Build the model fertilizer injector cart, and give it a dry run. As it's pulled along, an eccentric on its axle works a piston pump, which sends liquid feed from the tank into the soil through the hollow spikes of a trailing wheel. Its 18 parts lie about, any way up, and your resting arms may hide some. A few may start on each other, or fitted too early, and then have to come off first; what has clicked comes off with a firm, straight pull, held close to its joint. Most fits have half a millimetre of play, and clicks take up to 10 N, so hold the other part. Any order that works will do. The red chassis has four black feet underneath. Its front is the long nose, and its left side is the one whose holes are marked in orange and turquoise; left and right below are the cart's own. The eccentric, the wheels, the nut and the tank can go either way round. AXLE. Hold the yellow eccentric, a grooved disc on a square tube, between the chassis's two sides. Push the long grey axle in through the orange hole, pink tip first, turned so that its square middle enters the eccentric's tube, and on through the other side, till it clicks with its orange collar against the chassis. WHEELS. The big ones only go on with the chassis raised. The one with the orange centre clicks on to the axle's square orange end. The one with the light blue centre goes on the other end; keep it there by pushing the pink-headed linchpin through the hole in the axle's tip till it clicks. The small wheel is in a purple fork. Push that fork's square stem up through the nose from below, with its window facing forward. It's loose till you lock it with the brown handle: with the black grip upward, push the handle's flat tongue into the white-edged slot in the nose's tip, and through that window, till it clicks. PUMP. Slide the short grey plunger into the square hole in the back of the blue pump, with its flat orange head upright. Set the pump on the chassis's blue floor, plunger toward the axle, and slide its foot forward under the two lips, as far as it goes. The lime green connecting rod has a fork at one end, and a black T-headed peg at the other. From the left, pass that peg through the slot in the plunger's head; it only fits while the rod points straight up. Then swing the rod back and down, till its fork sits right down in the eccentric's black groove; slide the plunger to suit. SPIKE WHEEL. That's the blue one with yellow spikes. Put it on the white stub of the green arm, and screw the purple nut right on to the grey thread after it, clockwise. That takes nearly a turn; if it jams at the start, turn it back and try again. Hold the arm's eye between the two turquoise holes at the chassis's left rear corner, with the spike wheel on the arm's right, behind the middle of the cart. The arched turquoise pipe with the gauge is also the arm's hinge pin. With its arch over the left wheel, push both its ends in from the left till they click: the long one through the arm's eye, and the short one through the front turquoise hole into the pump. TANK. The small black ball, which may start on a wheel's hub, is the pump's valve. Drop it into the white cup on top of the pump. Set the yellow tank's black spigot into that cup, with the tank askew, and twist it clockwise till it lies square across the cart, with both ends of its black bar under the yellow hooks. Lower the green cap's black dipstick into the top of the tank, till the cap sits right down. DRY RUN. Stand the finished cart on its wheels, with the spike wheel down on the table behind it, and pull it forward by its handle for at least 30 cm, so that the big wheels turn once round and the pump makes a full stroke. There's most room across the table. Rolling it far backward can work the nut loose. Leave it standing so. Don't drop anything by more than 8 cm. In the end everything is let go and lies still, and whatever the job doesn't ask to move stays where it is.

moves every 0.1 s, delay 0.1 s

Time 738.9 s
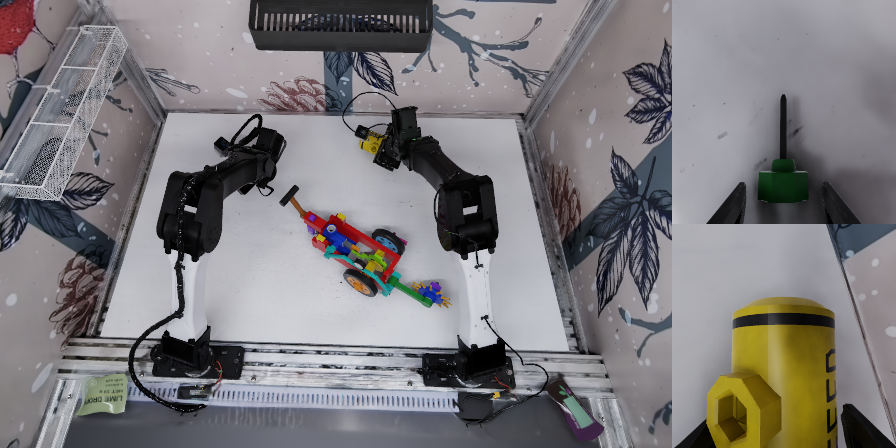C563 R529721423478574563540448575072 L424724401443571542560500580048

hold
hold
R500499500501500500460 L500499501500500500460
R500499500501500500460 L500499501500500500460
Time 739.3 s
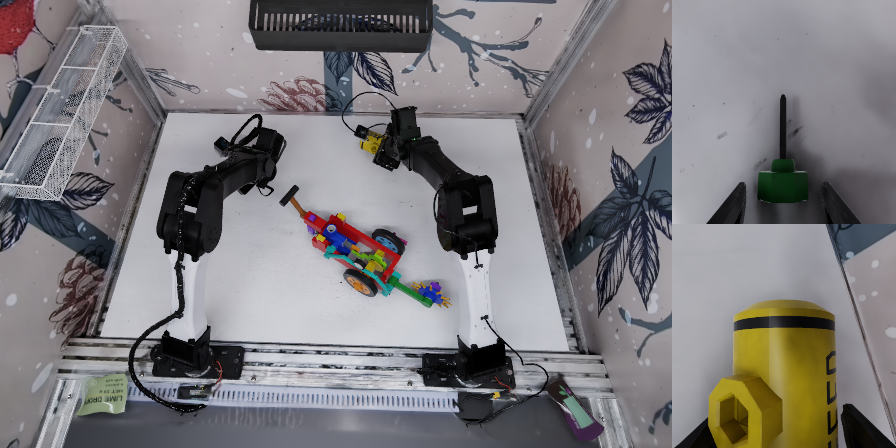C563 R529721424478574564541448575060 L424724401443571542560500580029

R500500500500500500460 L500499501500500500472
R500500500500500500460 L500499501500500500473
R500500500500500500460 L500499501500500500473
hold
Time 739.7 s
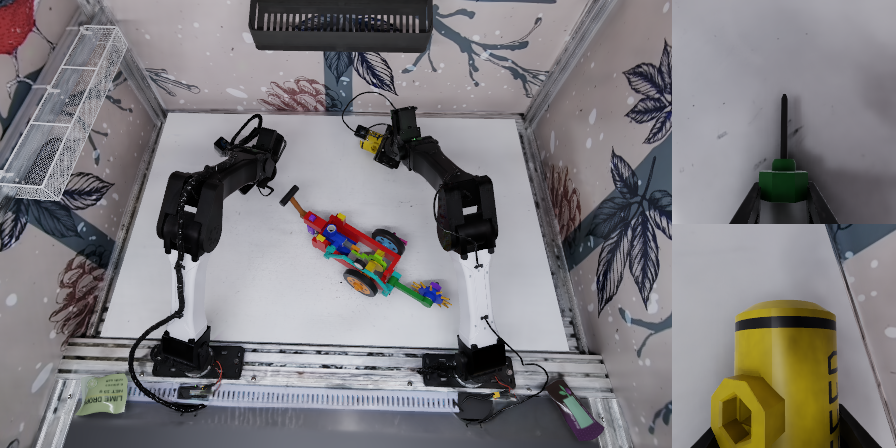C563 R529721424478574564541448575060 L424724401443571542560500580029

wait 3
R500494500 L500493500
R501488500 L500488500
R496476495499502503490 L499476500501499497490
R492465491499503505490 L498465501501498493490
R481453480497507509490 L496456501502497486490
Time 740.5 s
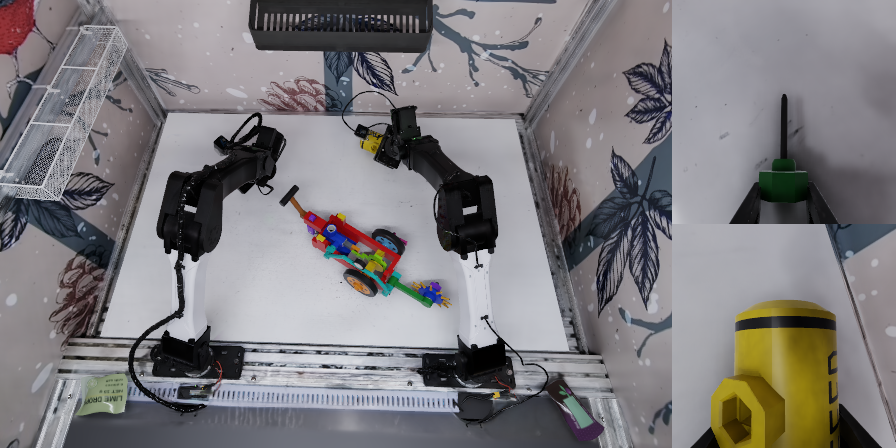C563 R529721423478575563542449575060 L424723401444573540560502580029

R472440471495510514490 L495449500504495480490
R469433467496512516490 L498449497505495478490
R472435466496513516490 L503454494504496478490
R479446466494513515490 L508461491503497479490
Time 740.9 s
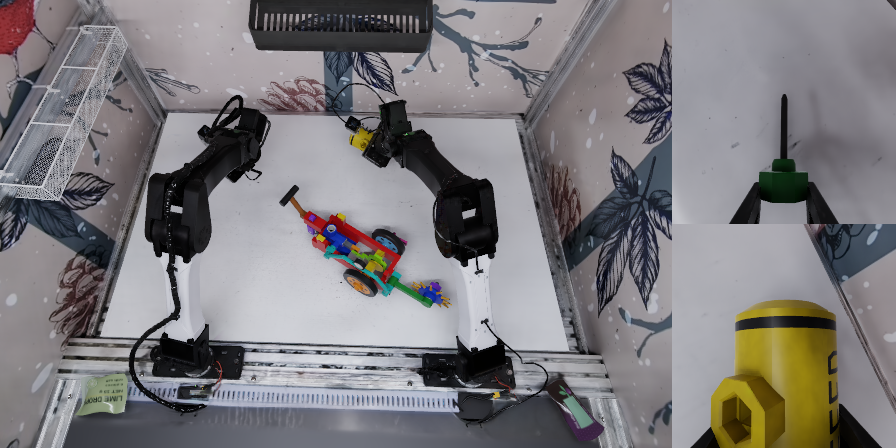C563 R517707416474574562554458573060 L421712402456581538555491583029

R492467475494511510490 L510473491502499484490
R494474473492511510490 L511473490502499484490
R493472470492511510490 L512470489502498483490
R489465465492512512490 L512464489503497481490
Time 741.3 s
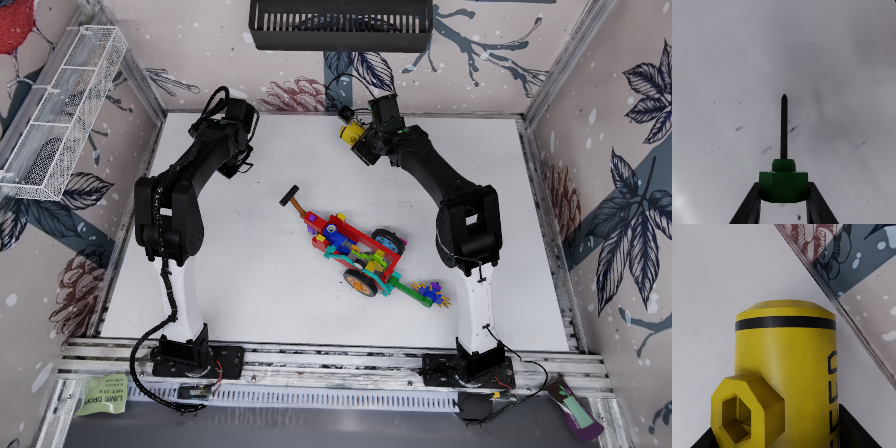C563 R513701410473575560566469569060 L423710399468588534552487584029

R484456461493512514490 L514459487503497480490
R483454459494513515490 L517458484502497479490
R487461463494513514490 L518463484502498480490
R490469462492514514490 L521466480500499479490
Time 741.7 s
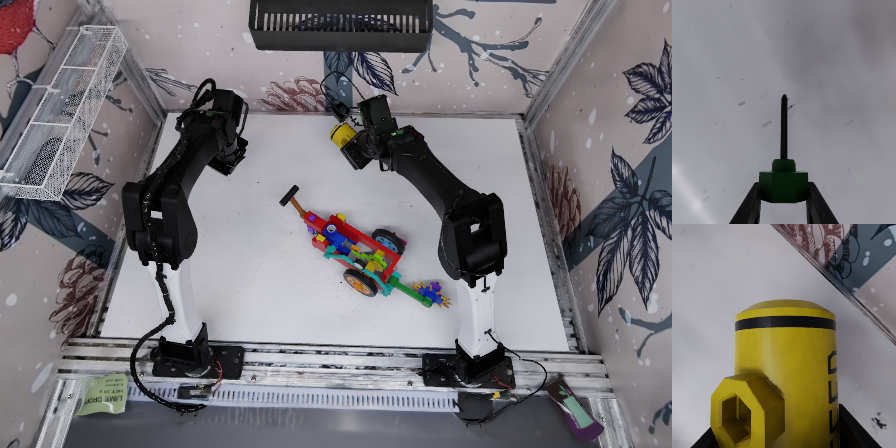C563 R505691399468575558576483563060 L426702396483593532547479586029

R491474460490515514490 L523467477499499478490
R494478463491513512490 L522469479499499480490
R494475461491514513490 L525467477499498480490
R494472459492515514490 L529467475498499478490
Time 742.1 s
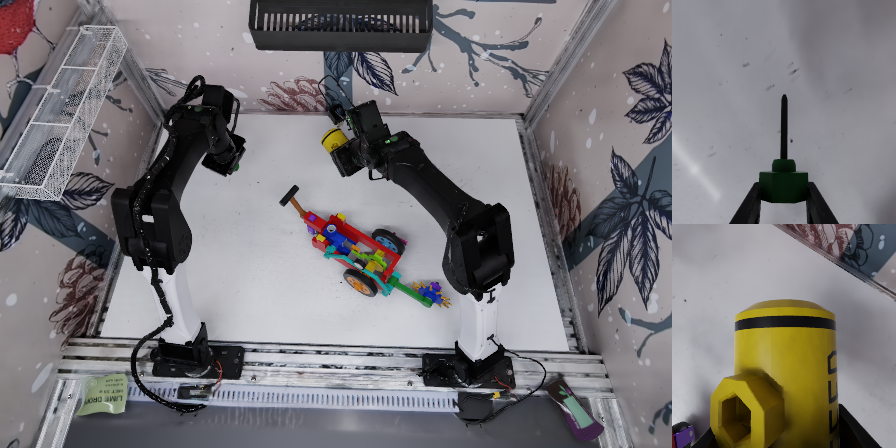C563 R499688389466576555584498555060 L431699390500596526543476587029

R497475464493513512490 L526469477498499481490
R496476461492514513490 L528469474497499480490
R497479459491515514490 L531468471496499479490
R500484465492513511490 L527471474497499481490
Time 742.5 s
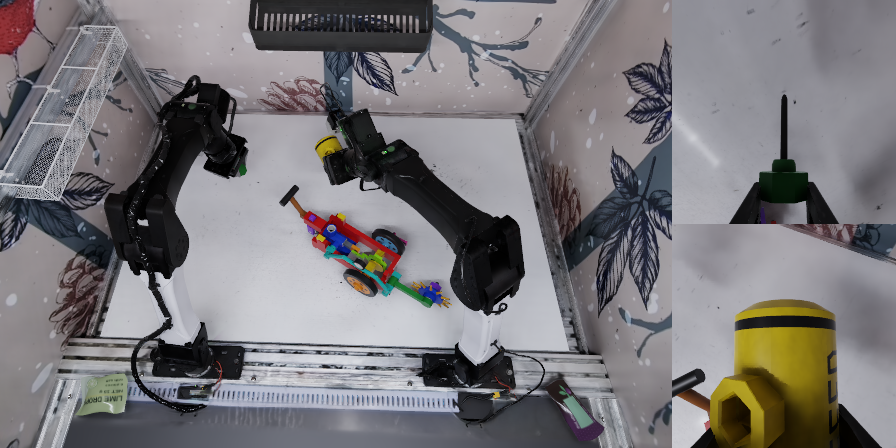C563 R495683378463576553589513543060 L437695384516597520538476589029

R500487462492514512490 L530471470495499480490
R501490461491516513490 L534473466493499479490
R503491467493514511490 L529477469493499482490
R501490467493514513490 L532478465491500482490
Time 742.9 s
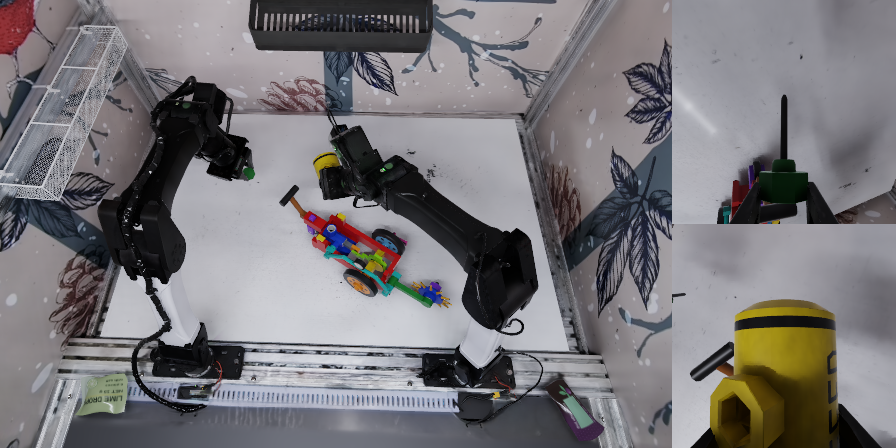C563 R492685366462578549592526530060 L444690377532594514534475591029

R501491466493516514490 L534479461489500480490
R503492471494514512490 L531481464491500483490
R502491471495513513490 L535480460489501482490
R503491473495514513490 L537478459488501481490
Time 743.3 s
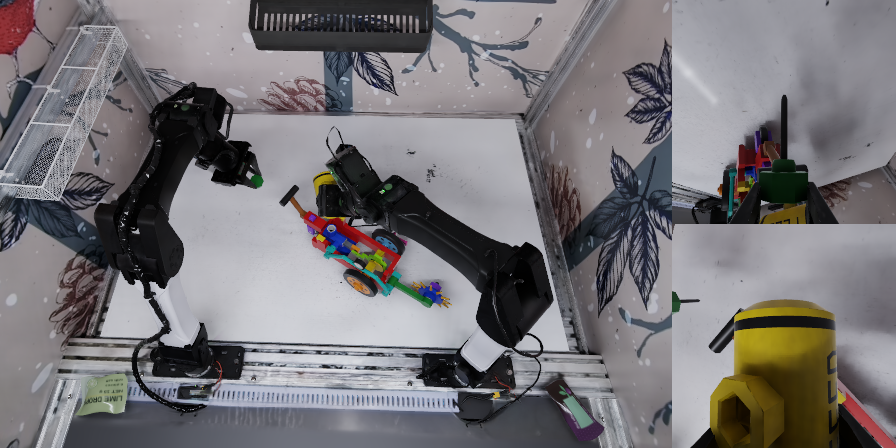C563 R491686356459579546591538516060 L450687370544590505531480593029

R505492477496512511490 L533479463489501483490
R503492483498510509490 L533480461488501483490
R503493491500508508490 L532480461487501484490
R504495493500507506490 L531481460487501484490
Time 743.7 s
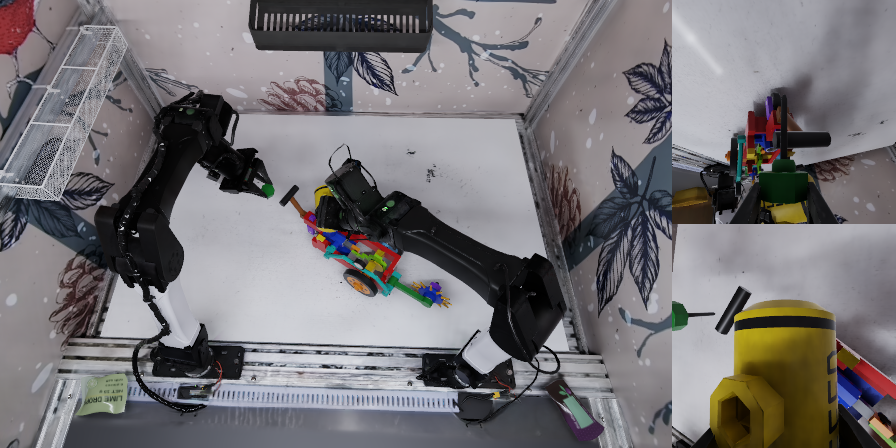C563 R491688349458578545589545505060 L458685362555583494530487594029

R504495494501505505490 L528481463488501485490
R503494496502504504490 L524482467489500487490
R504493497503503504490 L521482471491500489490
R504492499503502503490 L518482474492500490490
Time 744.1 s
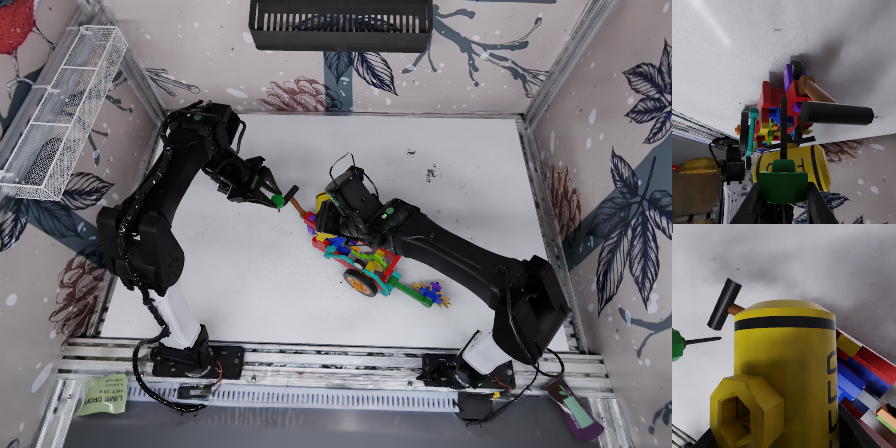C563 R491691347458579545588548500060 L463684355563576485531493595029

R504491499504502503490 L516483475493500491490
R503489499504501503490 L513484478494499493490
R504492499504501502490 L510485481495499494490
R504494499504501502490 L508486484497499495490
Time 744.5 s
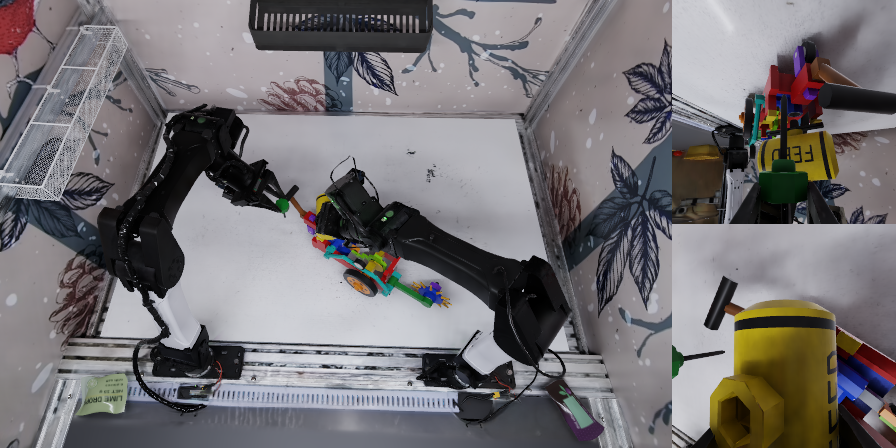C563 R491692347457578545587549499060 L466683352566573482531496595029

R504496500504501502490 L507487485497500496490
R504496500504501501490 L507487485497500496490
R503493500504500502490 L507487486498500496490
R503490501504500502490 L506488487498499497490
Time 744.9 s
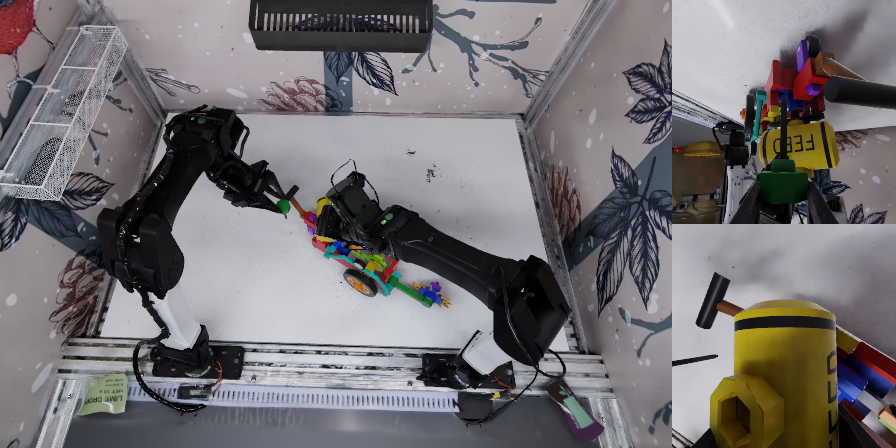C563 R491694346457578545587549499060 L466682351567572481531496595029

R504490500504500501490 L503492491
R504490500503500501490 L501497497
R504490500503500501490 L500502500
R504490500503500501490 L500503501
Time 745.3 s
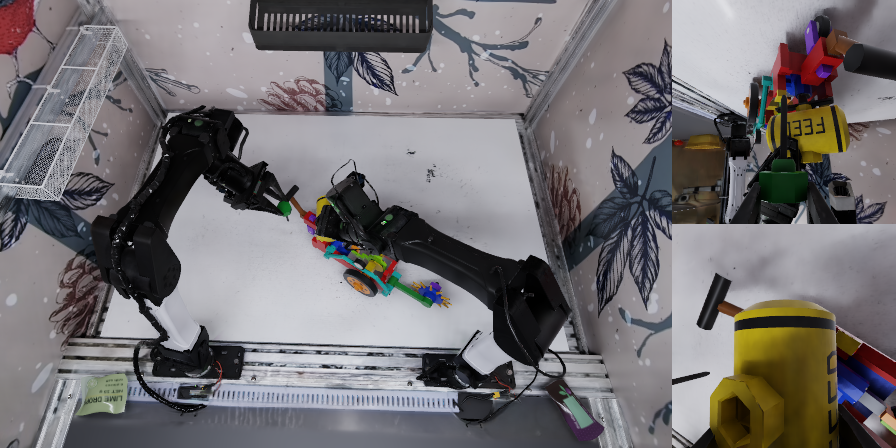C563 R491694346457578546587549499060 L467679348569570481530496595029

R504491500503500501490 L500503501
R503493500 L500503501
R502498501 L500503501
L500503501
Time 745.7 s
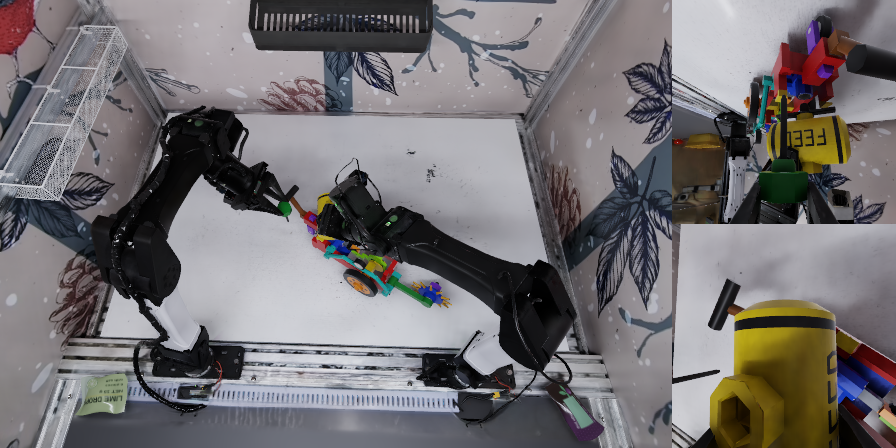C563 R492691346456576548586550500060 L467679348569570481529497596029

R501502500 L500502502
L500502502
L500501502
L500501502
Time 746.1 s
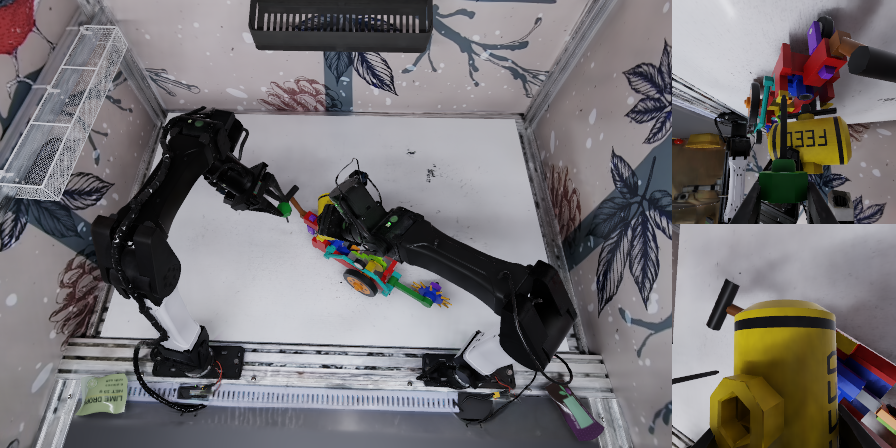C563 R492691346456576548587550500060 L467679348569570481529497596029

L500501502
R500504501 L500501502
R500507501500500499490 L500501502
R500509500
R500510501
R500510501
